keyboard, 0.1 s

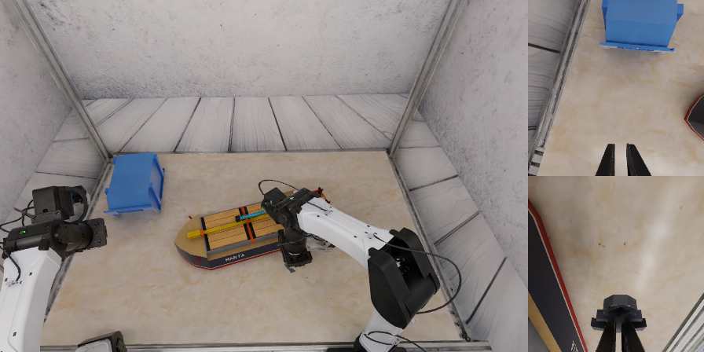R 75 764 365, 2 100 -4, 20 -4 -98, 7. L -430 663 389, -15 84 53, 97 2 25, 9. Camera 865, 0 75 66, 100 1 0

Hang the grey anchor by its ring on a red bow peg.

R> a12 r3 w3 q2 l2 x7 L> x1
